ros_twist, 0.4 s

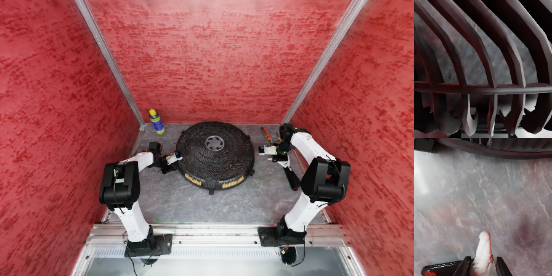R 363 -377 104, 6 0 -100, 97 -24 6, 20. L 387 228 15, 19 -49 -85, -93 -38 0, 27. Camera -25 52 797, 63 -4 -77, -6 -100 1

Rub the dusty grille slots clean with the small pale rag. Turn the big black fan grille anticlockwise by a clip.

right_twist: {linear: {x: -0.002, y: 0.000, z: 0.000}, angular: {x: 0.00, y: 0.01, z: 0.01}}
right_gripper: {position: 0.000}
left_twist: {linear: {x: -0.103, y: -0.061, z: -0.001}, angular: {x: 0.02, y: -0.03, z: 0.40}}
left_gripper: {position: 0.010}
